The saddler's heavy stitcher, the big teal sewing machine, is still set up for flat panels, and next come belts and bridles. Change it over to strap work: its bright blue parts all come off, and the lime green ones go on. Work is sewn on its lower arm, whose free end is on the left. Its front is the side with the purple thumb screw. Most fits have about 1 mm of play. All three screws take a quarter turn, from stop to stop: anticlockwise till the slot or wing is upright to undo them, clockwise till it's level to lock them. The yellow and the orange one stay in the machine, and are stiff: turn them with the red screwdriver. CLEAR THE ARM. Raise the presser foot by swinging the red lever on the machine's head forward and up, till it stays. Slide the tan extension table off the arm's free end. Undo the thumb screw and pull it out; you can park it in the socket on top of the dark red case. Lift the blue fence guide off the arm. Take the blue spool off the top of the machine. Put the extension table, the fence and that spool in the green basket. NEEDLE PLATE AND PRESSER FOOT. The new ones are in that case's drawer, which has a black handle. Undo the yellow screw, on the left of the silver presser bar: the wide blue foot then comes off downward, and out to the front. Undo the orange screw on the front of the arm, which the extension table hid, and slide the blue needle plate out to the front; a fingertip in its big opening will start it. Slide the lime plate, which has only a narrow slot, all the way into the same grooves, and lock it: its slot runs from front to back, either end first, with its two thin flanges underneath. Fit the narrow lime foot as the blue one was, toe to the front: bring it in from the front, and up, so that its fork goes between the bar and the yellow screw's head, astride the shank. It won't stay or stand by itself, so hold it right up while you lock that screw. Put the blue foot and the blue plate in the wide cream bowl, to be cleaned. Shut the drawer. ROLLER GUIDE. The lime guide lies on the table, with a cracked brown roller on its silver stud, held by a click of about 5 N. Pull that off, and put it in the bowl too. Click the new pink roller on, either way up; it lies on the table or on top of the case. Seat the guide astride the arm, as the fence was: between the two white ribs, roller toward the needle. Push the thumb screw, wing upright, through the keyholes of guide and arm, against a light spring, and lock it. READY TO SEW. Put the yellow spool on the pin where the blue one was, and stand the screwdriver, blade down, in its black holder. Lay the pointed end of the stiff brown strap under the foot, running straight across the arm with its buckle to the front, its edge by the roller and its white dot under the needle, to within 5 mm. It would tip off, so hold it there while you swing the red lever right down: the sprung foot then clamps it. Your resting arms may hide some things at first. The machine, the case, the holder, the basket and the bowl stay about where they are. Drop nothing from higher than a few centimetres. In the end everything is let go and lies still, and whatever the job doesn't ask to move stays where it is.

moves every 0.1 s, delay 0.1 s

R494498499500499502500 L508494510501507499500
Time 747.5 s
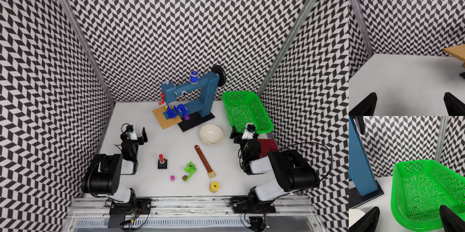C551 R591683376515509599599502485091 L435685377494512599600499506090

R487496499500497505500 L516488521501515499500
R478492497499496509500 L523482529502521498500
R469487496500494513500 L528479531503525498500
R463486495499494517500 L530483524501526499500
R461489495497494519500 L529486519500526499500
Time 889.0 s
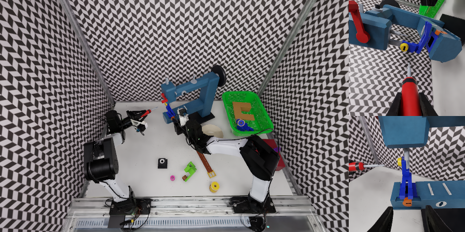C551 R495670385455521587589501546050 L452665393580506559506598482021

L507494499521517506490
L511497498516513505490
L512498498512509504490
L512500499508507503490
L512502500506505502490
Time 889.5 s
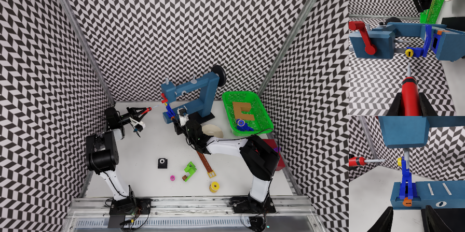C551 R495670385455521587589501546050 L454663394587501550501600497021

L512504501504504501490
L511505503503503501490
L510505504502502501490
L507504504502502501490
L504505503
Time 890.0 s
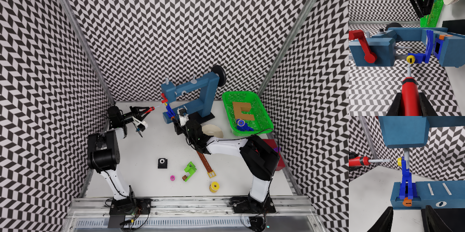C551 R495670385455521587589501546050 L458662394589500546499600501021

L502506502
L501508502
L501508502
L501507501
L501506501
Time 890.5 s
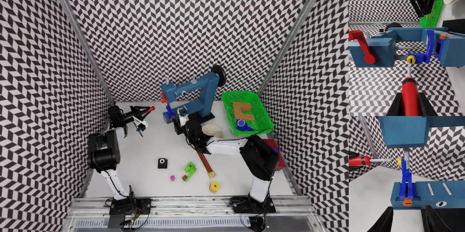C551 R495670385455521587589501546050 L458663395589501546499600500021

L501502500
hold
hold
hold
hold
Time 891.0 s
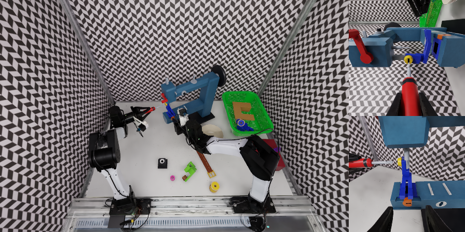C551 R495670385455521587589501546050 L458664395589500546499600501021

hold
hold
hold
R496502505500501502500
R493504510501501502500
R492505513502501503500
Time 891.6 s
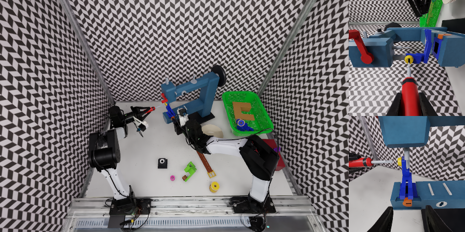C551 R494671386455521587589501546050 L458664395589500546499600501021

R495501510502501503500
R496495509503501505500
R496491509504501505500
R495490509504500506500
R496494509503501505500
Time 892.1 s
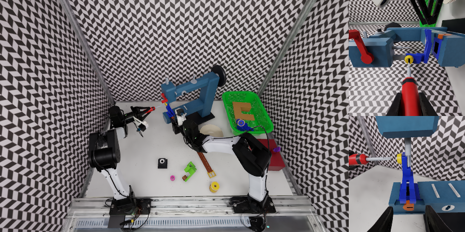C551 R492674389455520587589501545050 L458664395589500546499600501021

R496495509503501505500
R495495509503501505500
R497494506503500504500
R499493504502500504500
R500492503502500503500
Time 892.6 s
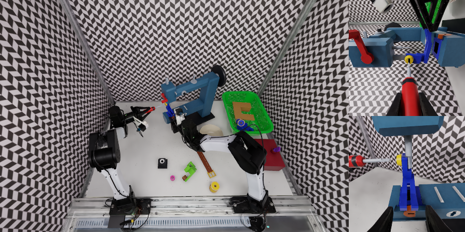C551 R491675391455518588589502545050 L458664395589500546499600501021

R500492502502500503500
R499492502502500503500
R499493501502500503500
R500494501501500503500
R500496501
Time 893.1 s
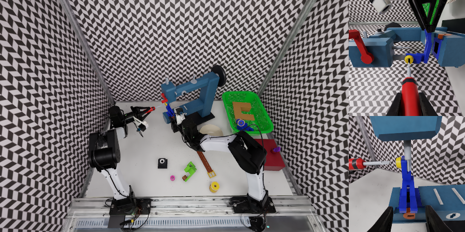C551 R491674392455517588589502545050 L458664395589500546499600502021

R500498501
hold
hold
hold
hold
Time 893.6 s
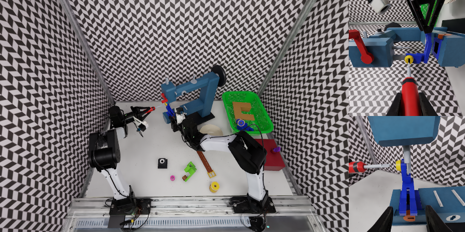C551 R491673392455516588589504545050 L458664395589500546499600502021

R499502502
R497503504501501501500
R496504507
R496506508
R497505506
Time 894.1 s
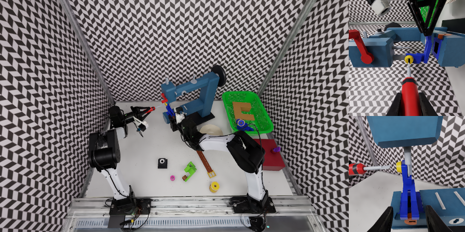C551 R489673394455515588589504545050 L458664395589500546499600502021

R499502504
R500501502
hold
R501502501
R501502501
hold
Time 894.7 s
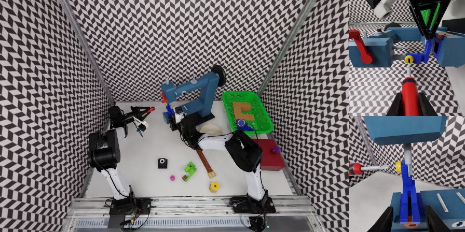C551 R489674395455514588589504545050 L458664395589500546499600502021

hold
hold
R500500500501500501460
R500500500501500501460
R500500500501500500471
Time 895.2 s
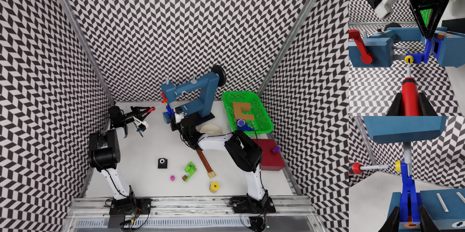C551 R489674395455514588589505545026 L458664395589500546499600502021

R500500500500500500476
R500500500500500500476
R500500500500500500476
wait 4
L503500501
L506501502
L506501502
L506501504
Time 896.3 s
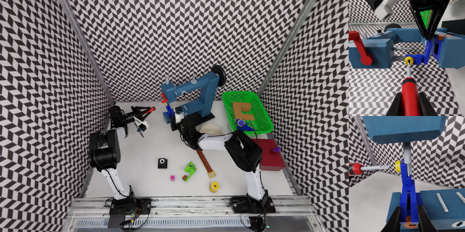C551 R489674395455514588589505545026 L460664395589500545499600501022

L505501505
L504501505
L502501504
L500500503
L498500503
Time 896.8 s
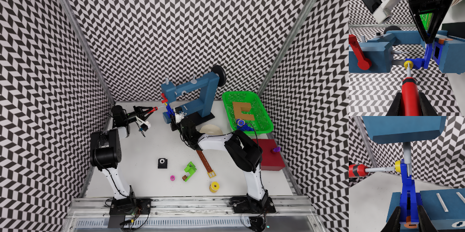C551 R489674395455514588589505545026 L462664395590500544499600501022

L498500503
L499500503
L499500502
hold
hold
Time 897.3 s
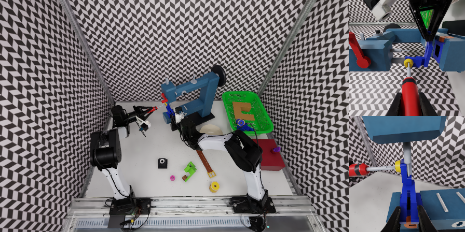C551 R489674395455514588589505545026 L462664396589500546499600501022

hold
L501500500
L502500501
L504500501
L505500502
L505501502
L504501502
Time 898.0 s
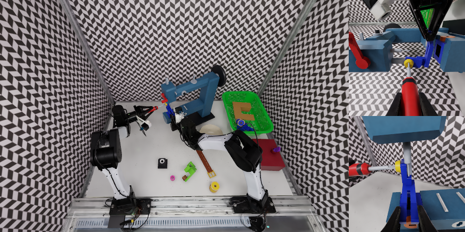C551 R489674395455514588589505545026 L462664397589500546499600501022

L503500501
hold
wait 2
L501500500493500496490
L502500501486500493490
L502500501480500490490
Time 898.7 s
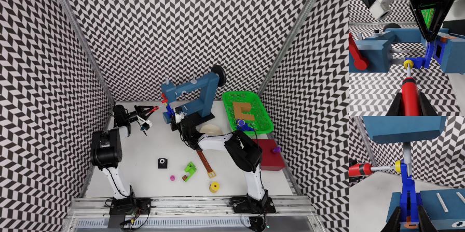C551 R489674395455514588589505545026 L463664397589500546501600498022

L502500501476500488490
L502500501474500487490
L502500501473500486490
L502500501472500486490
L502500500472500486490
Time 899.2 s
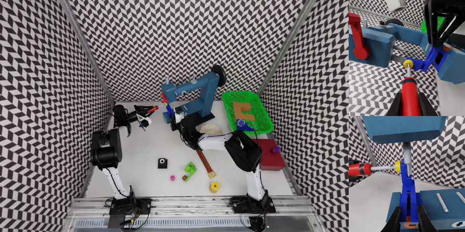C551 R489674395455514588589505545026 L463664397589500546514595472022

L502500500472500486490
L502500500471500486490
L502500500471500486490
L502500500471500486490
L503500500471500485490
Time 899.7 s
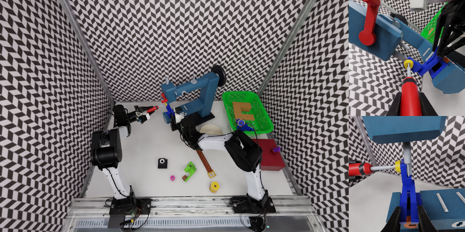C551 R489674395455514588589505545026 L463664397589500545527580446022

L502500500471500485490
L502500500471500486490
L502500500472499486490
L502500500472499486490
L502500500471499486490
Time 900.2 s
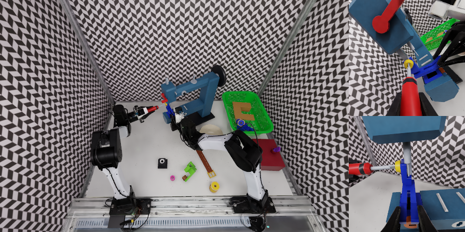C551 R489674395455514588589505545026 L463664397589500545537555426022

L502500500471500486490
L502500500471500486490
L502500500471499486490
L502500500471499486490
L502500500471499486490
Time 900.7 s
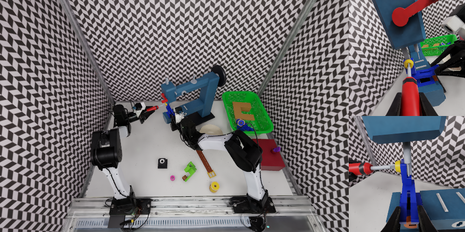C551 R489674395455514588589505545026 L463664397589500545543529414022

L502500500471499486490
L502500500471499486490
L502500500471499486490
L502500500478499489490
L502500500484499493490
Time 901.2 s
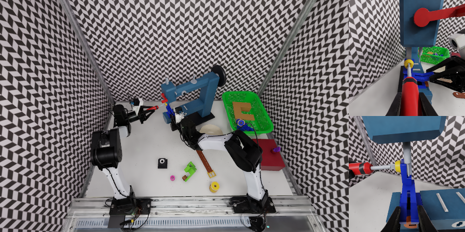C551 R489674395455514588589505545026 L463664397589500545545493411022

L502500500490499496490
L502500500493499497490
L502500500494499498490
L502500500495499498490
L502500500495499498490
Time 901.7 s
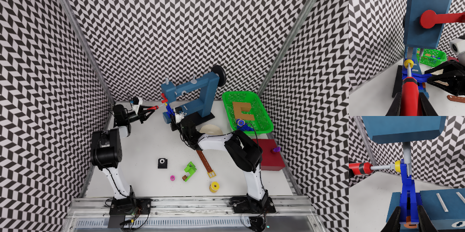C551 R489674395455514588589505545026 L463664397590500545544489411022

L502500500495499498490
L502500500495499498490
L502500500496499498490
L502500500496499499490
L500500500503499502490
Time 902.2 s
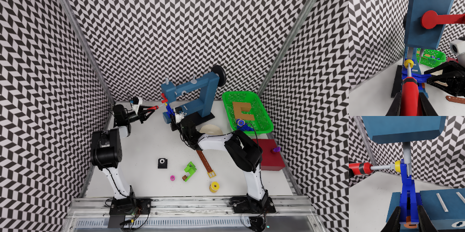C551 R489674395455514588589505545026 L463664397590500545544487411022

L498500499509499505490
L495500498512499507490
L492501497514499507490
L488499495512499506490
L484499492509499505490
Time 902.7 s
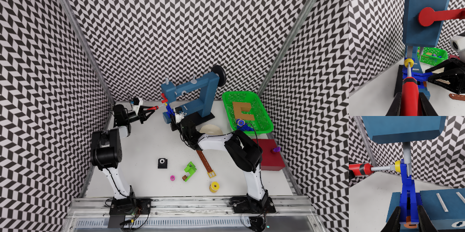C551 R489674395455514588589505545026 L463665397589501545545494411022

L483499490507499504490
L481499489506499503490
L482499489505500502490
L485496489506501502490
L487494488507502502490
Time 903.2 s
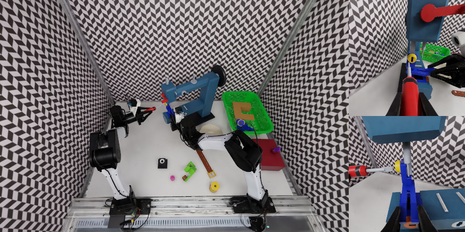C551 R489674395455514588589505545026 L458666397588502548548494412022

L487494487507502502490
L489493487508502503490
L492491488508503503490
L495490489509503503490
L496490489509503503490
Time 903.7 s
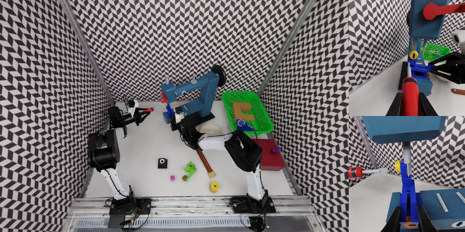C551 R489674395455514588589505545026 L456667396588502548548493412022

L495490490509503503490
L495490490509503503490
L496491492508502502490
L498494494506501502490
L500497497504501501490
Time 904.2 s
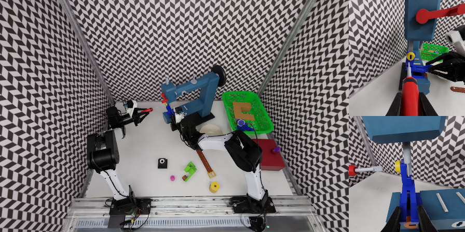C551 R489674395455514588589505545026 L455665393589501546546499411022

hold
hold
hold
hold
L499502501
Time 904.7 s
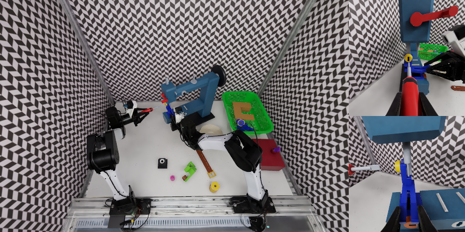C551 R489674395455514588589505545026 L455664393589500545545502411022

L500502501
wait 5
R501499499499499499490
R501498499498499497490
R502498499496499496490
R503497498495499494490
R504498498494498493490
R504499498493498493490
R504502498494498494490
R504505498494498495490
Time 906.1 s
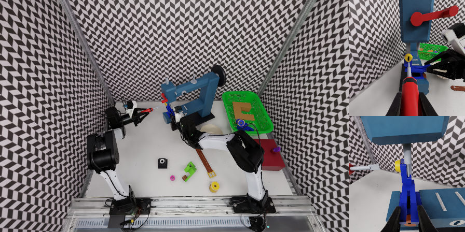C551 R489673394456519588589503545026 L455664393589500545545502411022

R503507498494498495490
R503507497495499496490
R501503497497499498490
R501501497498500499490
R501500497
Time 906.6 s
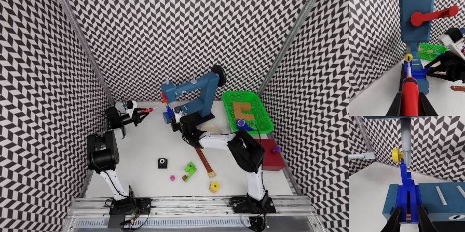C551 R490678394455526586589501546026 L455664393589500545545502411022

R501499497
R500500497
R500500497
R500499497
R500499497
R501499498
R501499498
R501500498
R501500498
R502500499
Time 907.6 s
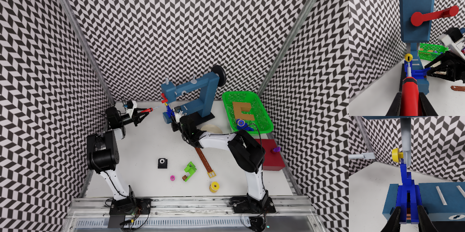C551 R490677394456527585589501546026 L455664393589500545545502411022

R502500499
hold
hold
hold
hold
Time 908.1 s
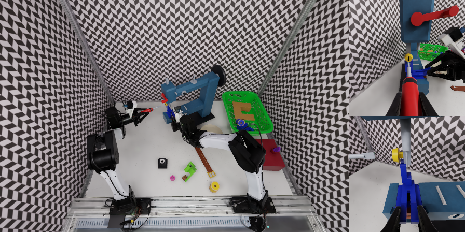C551 R490677394456528585589501546026 L455664393589500545545502411022

R502502498500499500490
R503504496
R503504493
R502504491
R502504493
R503504494
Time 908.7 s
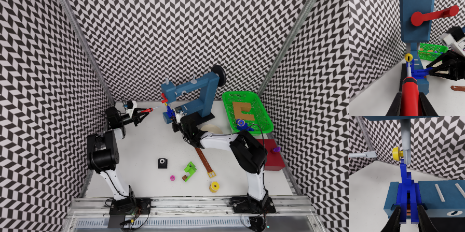C551 R491677393455528585588501547026 L455664393589500545545502411022

R503504492500499500490
R504503490
R504503490
R503503490
R503503491
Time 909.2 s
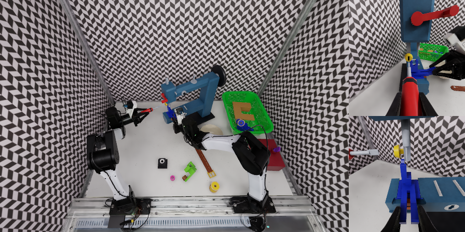C551 R492677390454528584588502547026 L455664393589500545545501411022

R502503493
R501503495
R499503496
R499503496
R499503496
R499503496
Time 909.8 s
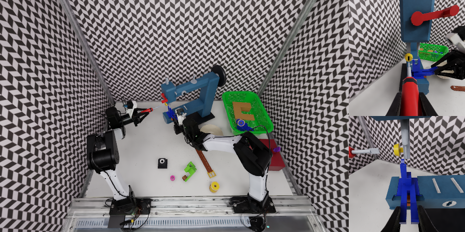C551 R493677389454528584588502547026 L455664393589500545545501411022

R499502497
R499502498
R499502499
R499502499
R499502499
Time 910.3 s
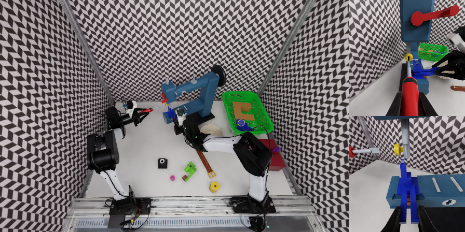C551 R494677389455527585588502547026 L455664393589500545545501411022

R499502499
R499502499
R499502499
R499502499
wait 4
R503497494502500500490
R506493487503500501490
R511490478503500501490
R515487473
R519486474503501500490
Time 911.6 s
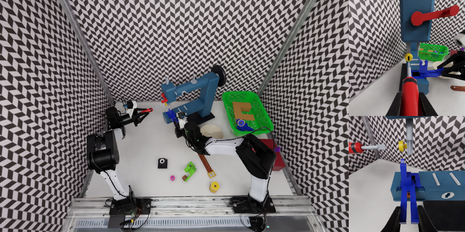C551 R496677381453527584587501549026 L455664393589500545545501411022

R522485477503501499490
R526485488504499494490
R529482498506497490490
R530480506507493487490
R532483509507491484490
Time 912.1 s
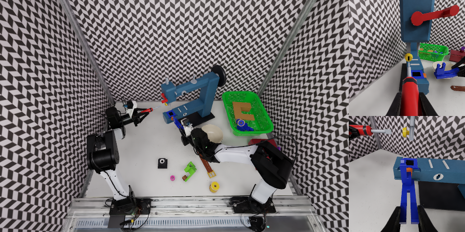C551 R505678373453534581584491553026 L455664393589500545545501411022

R532488509506489481490
R529490506506488479490
R527492504506486478490
R528493504506486478490
R528495503505486478490
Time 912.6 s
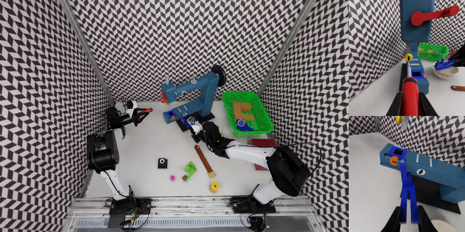C551 R519679375454545576571468562026 L455664393589500545545501411022

R528497502505486478490
R527497501506485478490
R527496502506485478490
R528495503507485478490
R529494503507485478490
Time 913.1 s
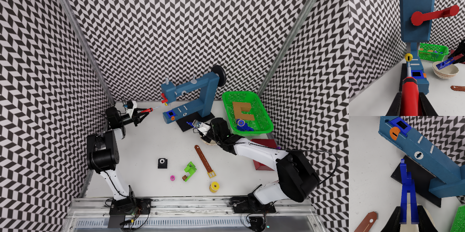C551 R531683374458558570548449572026 L455664393589500545545501411022

R531491505507485479490
R533488507507485479490
R534485508507485479490
R533481510508485479490
R530481510508484479490
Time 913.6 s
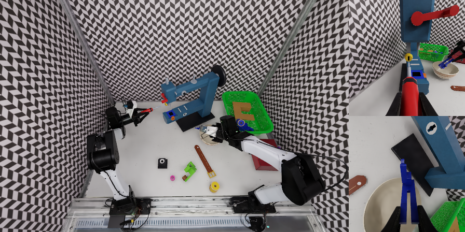C551 R546687374466570563520439577026 L455664393589500545545501411022

R528484509508483479490
R523490508507483479490
R520495508507483479490
R513501508506484481490
R509505510506486483490
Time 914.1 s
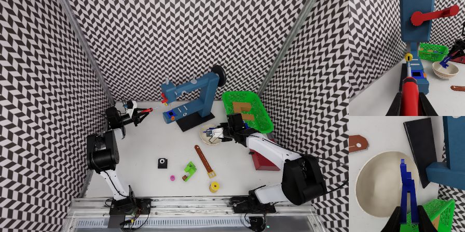C551 R555689373473576559488436576026 L455664393589500545545501411022

R506505511506490487490
R505507511505494491490
R504507511504497495490
R504507511504499498490
R503506512504500499490
